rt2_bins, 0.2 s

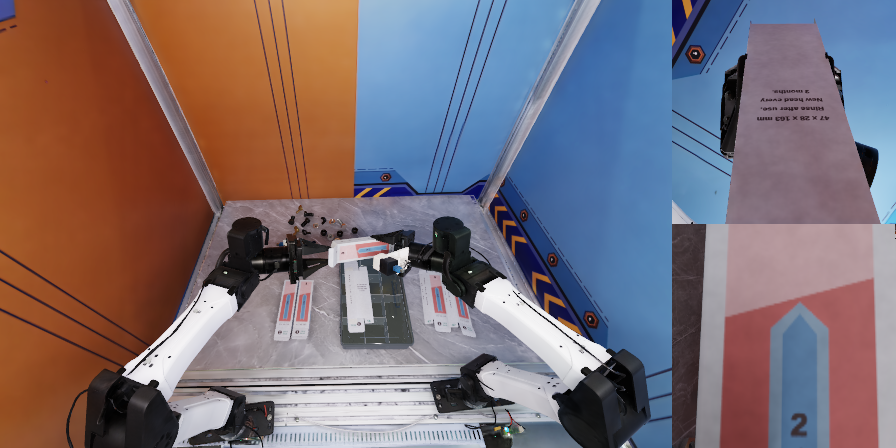R 296 -89 288, 54 81 -25, 54 -10 83, 48. L 262 36 318, 11 -98 -16, 54 -7 84, 27. Camera -123 35 847, 67 -4 -74, -10 -99 -3

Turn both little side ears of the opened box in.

0 128 127 129 129 128 127 159 129 124 127 128 128 128 185
